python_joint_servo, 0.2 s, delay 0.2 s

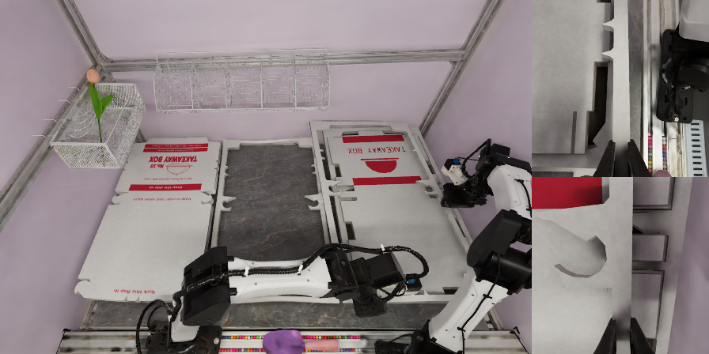R joints -23 118 105 -66 -10 -29, 417 -450 113, 23 9 -97, 11 -99 -7, 13. L joints -77 112 94 -38 4 5, 108 -187 136, 5 -54 -84, -99 -12 2, 12. Camera -93 46 876, 60 8 -79, 9 -100 -3
right.servo_j([-0.395, 2.067, 1.827, -1.158, -0.180, -0.506])
right.gripper.move(0.013)
left.servo_j([-1.335, 1.956, 1.636, -0.672, 0.069, 0.090])
left.gripper.move(0.012)

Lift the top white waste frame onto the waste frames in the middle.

right.servo_j([-0.237, 1.892, 1.644, -1.054, -0.144, -0.317])
right.gripper.move(0.000)
left.servo_j([-1.285, 1.676, 1.279, -0.581, 0.058, 0.203])
left.gripper.move(0.000)
